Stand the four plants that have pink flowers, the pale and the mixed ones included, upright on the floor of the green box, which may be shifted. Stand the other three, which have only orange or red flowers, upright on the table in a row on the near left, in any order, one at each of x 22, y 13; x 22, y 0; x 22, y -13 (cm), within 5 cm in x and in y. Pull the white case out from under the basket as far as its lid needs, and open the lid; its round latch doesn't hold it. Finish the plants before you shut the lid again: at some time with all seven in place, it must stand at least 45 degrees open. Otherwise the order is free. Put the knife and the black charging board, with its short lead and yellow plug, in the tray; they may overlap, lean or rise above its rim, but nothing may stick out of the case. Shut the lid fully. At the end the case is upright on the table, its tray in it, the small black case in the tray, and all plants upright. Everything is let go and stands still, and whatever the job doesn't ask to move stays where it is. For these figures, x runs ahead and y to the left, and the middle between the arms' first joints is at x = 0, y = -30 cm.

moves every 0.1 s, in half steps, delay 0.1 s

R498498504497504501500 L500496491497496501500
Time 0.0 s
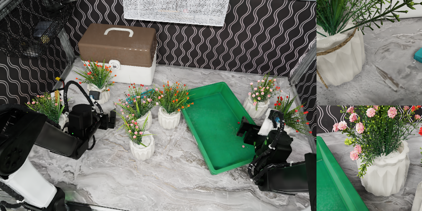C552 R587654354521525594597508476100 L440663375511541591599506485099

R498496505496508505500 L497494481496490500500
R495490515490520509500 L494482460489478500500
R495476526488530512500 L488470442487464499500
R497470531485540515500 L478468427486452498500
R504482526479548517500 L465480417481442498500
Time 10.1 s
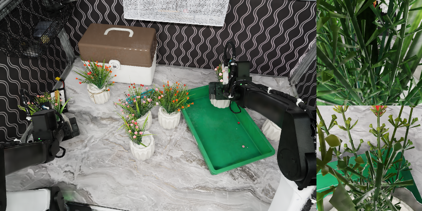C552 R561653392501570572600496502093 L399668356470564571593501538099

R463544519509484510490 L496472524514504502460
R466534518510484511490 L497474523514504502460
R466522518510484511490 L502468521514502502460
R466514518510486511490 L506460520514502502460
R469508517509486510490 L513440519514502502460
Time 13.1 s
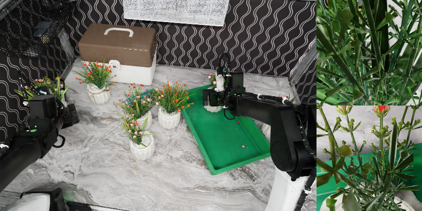C552 R556663394492567574599501510100 L405649359470558576593500537092

L499506497
L501506498
L503506497
L502506496
L501506498
L501506498
R501492492 L512498497498504499490
R502486486 L523490497498506499490
R505468465 L538478497498510499490
R507452444 L549466498498514499490
R508434427 L555452498498514499490
R507420424 L560446498497514501490
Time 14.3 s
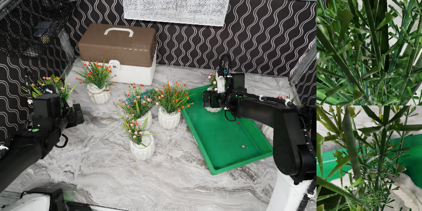C552 R557661390492567573600501510100 L412647360477558578596500529092

R512426422504502500500 L562448494497514501490
R515444417503502499500 L560454492496514500490
R520460410503506499500 L558458488495512502490
R524466410504508500500 L559456489495512502490
R529464410506510501500 L560454492495512502490
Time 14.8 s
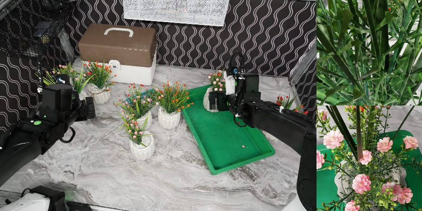C552 R558647377493564577600501509100 L427636360489557581599499513092

R532458413509510500500 L558456493495512502490
R532456413509510500500 L557462495492510503490
R536460413509512500500 L560468494491512505490
R537466411509512500500 L560470494491512505490
R535472411507514499500 L560468494494512504490
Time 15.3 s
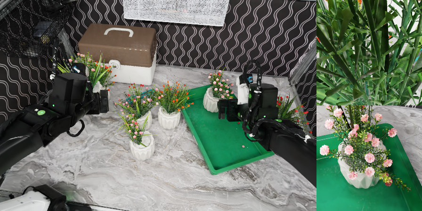C552 R563638361496558582600501504100 L443625360501556583600499499092

R535474411507514499500 L559466495494512504490
R535476411507514499500 L561466496494512504490
R536478409505514498500 L562468499494512504490
R536482409504512500500 L564470498494512504490
R535486411503512499500 L564472498495512507490
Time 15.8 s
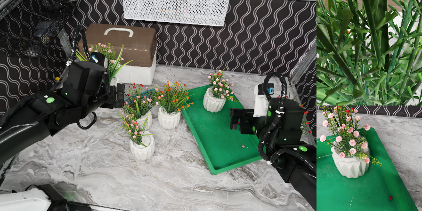C552 R568628346502549587600501497100 L459616360513557581599498485092

R535490411503512499500 L564472498495512507490
R530496413501512498500 L565472500495512507490
R528500416499512497500 L565474500496512505490
R524510432496510498500 L567476501496512505490
R519516447494508499500 L568480499495512507490
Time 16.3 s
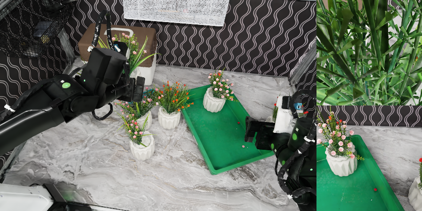C552 R574618330509540591599501490100 L475609361523557579596499473092

R512526468491504500500 L572482499495512507490
R507528479492502499500 L574484500495512507490
R504520486 L574490500495512507490
R502516490 L574494502497512507490
R501516492 L574502500497512507490
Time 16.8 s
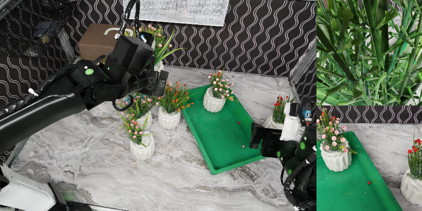C552 R576619326511542590599501487100 L492603361532557576593499463092

R501516492 L576506501495512507490
R501514494 L578514502495510507490
R500508496 L580518502497510507490
L580524502497510507490
L579528504498510505490
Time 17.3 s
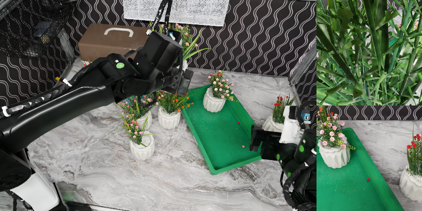C552 R576621325512543590599501487100 L509603362538557573589499455092

L578530506498510505490
L579530509498512504490
L584530509499514502490
L586532509499516502490
L585536511500520500490
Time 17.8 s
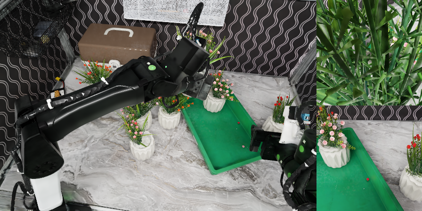C552 R576621325512543590599500487100 L525609363541559569586500448092

L585542511500522500490
L578550512500526500490
L577554514501530498490
L568560515501534498490
L565564516502536496490
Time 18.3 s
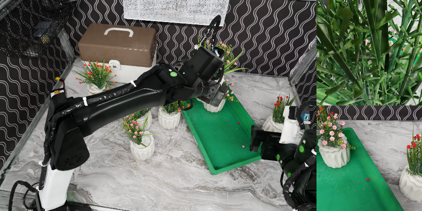C552 R576621325512543590599500487100 L539620365550561562577501436092

L555570520502536496490
L547582523502534496490
L539598520500532500490
L537604514500530500490
L528604506500522500490
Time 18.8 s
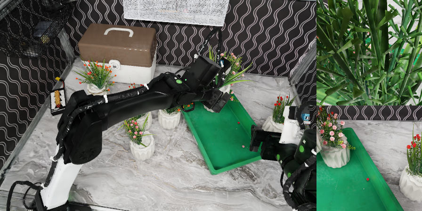C552 R576621325512543590599500487100 L548633369562560551564500423092

L521600503501516498490
L514592502501510498490
L511578505502506496490
L508562506502504496490
L507552505
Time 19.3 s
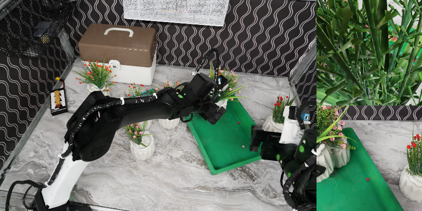C552 R576621325512543590599500487100 L550650368564561546558501419092

L507546505
L505546504
L501542503
L499544502
L500542500
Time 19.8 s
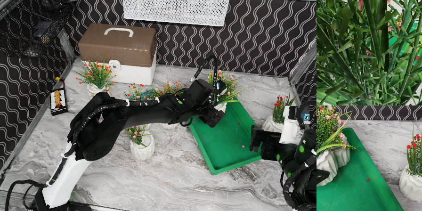C552 R576621325512543590599500487100 L550654369566559547558501418092

L499544502
L497546501
L498546499
L496546498
L496540498
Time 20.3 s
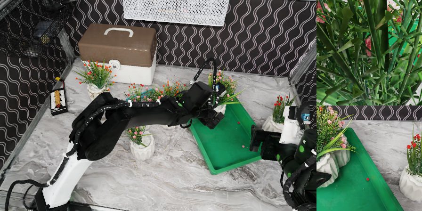C552 R576621325512543590599500487100 L551657369566558547558501418092

L496536498
L498532499
L498530499
L496532498497502503514
L496530498497502503509
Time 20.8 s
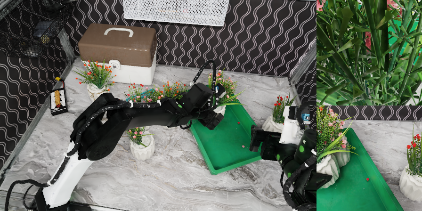C552 R576621325512543590599500487100 L551659369566558547558501418092

L496520500497502501509
L492522499
L489528495494500508500
L488530493493500510500
L491526491494500508500
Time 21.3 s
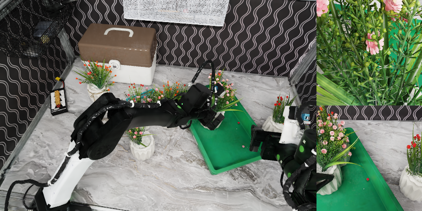C552 R576621325512543590599500487100 L551659370568556547557500418099

L492522492495500507500
L494516493495500507500
L495512496
L496506498
L498504499
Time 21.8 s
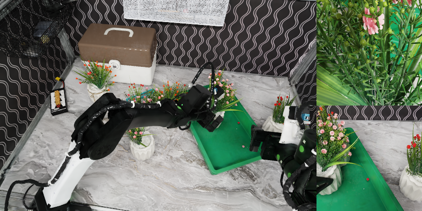C552 R576621325512543590599500487100 L551661369567558546557500418099

L498504499
L498504499
L498504499
L498504499
hold
L507486503504500495500
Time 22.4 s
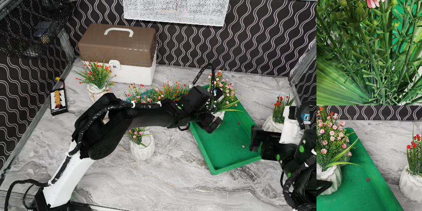C552 R576621325512543590599500487100 L549664368565562544557500418099

L510476507506500492500
L510476507506500492500
L510476507506500492500
L508478506506500492500
L507480505505500493500
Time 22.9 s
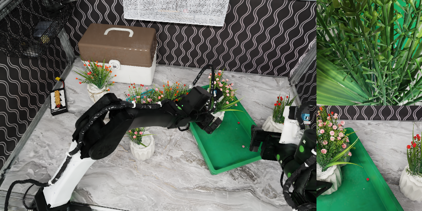C552 R576621325512543590599500487100 L550664368565562544557500418099

L505486502
L502490501
L500494500
L498496499
L498496499
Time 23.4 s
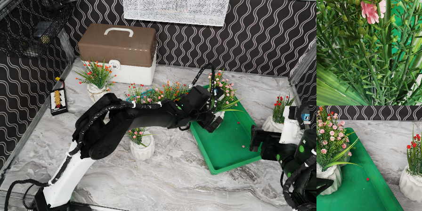C552 R576621325512543590599500487100 L551662369567559545557500418099

L497486497
L493478495
L489454491
L481430487
L475406482
L470394478
L465402476
L461418474495500507500
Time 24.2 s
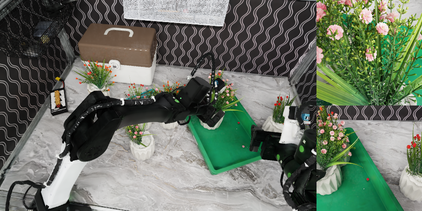C552 R576621325512543590599500487100 L549648368568557546557500418099

L449434477494496513500
L436442482492492518500
L423442490492488523500
L413440499491486526500
L404444505490484528500
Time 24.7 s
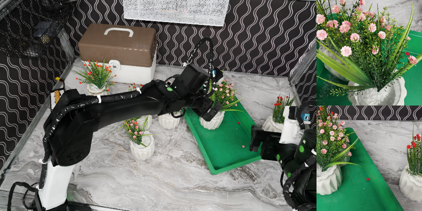C552 R576621325512543590599500487100 L541636364563562547559501419099

L396452507488482532500
L392464502487482534500
L390472497485482535500
L386476496484482530500
L386476496486480527500
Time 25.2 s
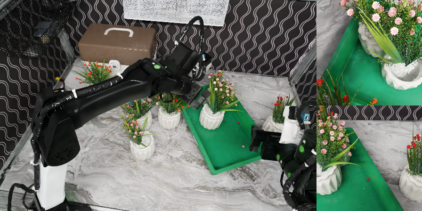C552 R576621325512543590599500487100 L526626368549572549566506425099

L383478497487478519500
L386474496490476513500
L388478496495474507500
L388490496494472504500
L390502497496472500500
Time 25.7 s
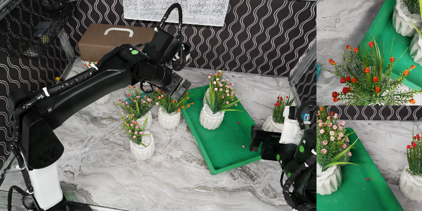C552 R576621325512543590599500487100 L507621369537577552575508434099

L394502501500470496500
L398502503504470491500
L405494508509470484500
L409490512515468480500
L412488516519468478500
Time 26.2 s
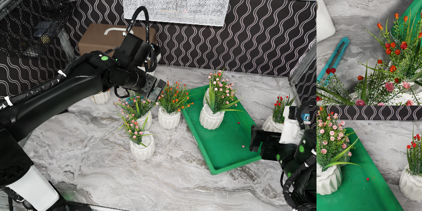C552 R576621325512543590599500487100 L486622370530576558585506448099

L415492515519468476500
L414494517520468474500
L414498517522466475500
L416500517523466477500
L420506517524464480500
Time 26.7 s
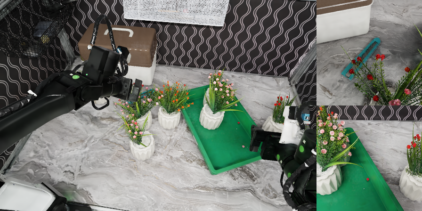C552 R576621325512543590599500487100 L468624371526565571594499466099

L419512519524462480500
L420522517524458485500
L420526517524456486500
L424532514523452493500
L424536514522450494500
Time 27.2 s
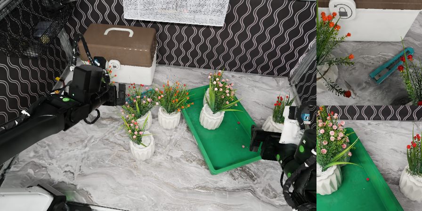C552 R576621325512543590599500487100 L453631373512555583599495488099

L429540512520448500500
L436540511517450501500
L448536510512456503500
L456540505507462503500
L467536501505468504500
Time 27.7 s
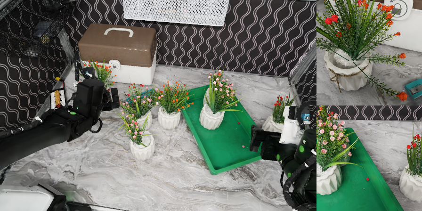C552 R576621325512543590599500487100 L442639375489547587599496515099

L471536496502472505500
L474536495500474504500
L476534494498478504500
L479532493498482505500
L480532491498484505500
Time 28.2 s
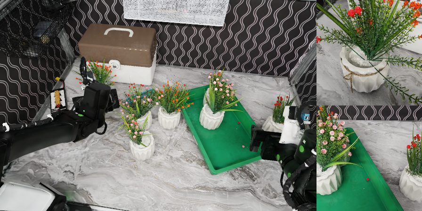C552 R576621325512543590599500487100 L439643376476545586596497528099

L483534490496484505500
L483538490495484507500
L485534489495486507500
L487526490496490505500
L489518491497492503500
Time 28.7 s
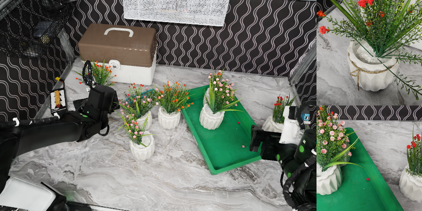C552 R576621325512543590599500487100 L437646375470544585594499534099

L489518491497494503500
L489518491496494505500
L489518491494494504500
L491518491494496504500
L495516491494498504500
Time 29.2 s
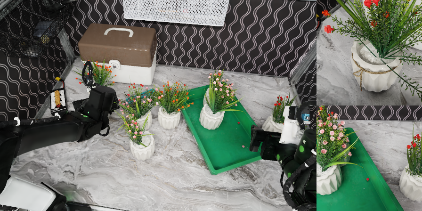C552 R576621325512543590599500487100 L437646375468544584593498536099

L497514492494500504500
L498510495
L499506497
L498504499
hold
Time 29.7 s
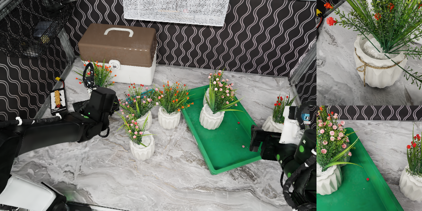C552 R576621325512543590599500487100 L436648374467545583593501537099

hold
hold
R492504499500496500500 L500502509
R481506498500492500500 L500506515496502498500
R460516497499482502500 L496510538493504497500
R438524497499472502500 L494508558490508493500
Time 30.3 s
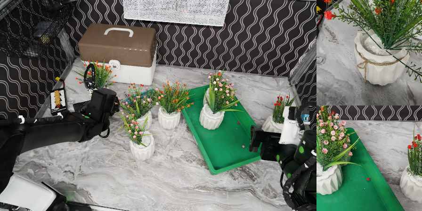C552 R575621325510542590599500488100 L436650375466547582593502537099

R424532495499464502500 L496504579491510491500
R417530494502462501500 L501504588490514489500
R417526496504460502500 L505510588489516491500
R414522497504460500500 L503514587489516491500
R416520498506460501500 L502518580492516492500
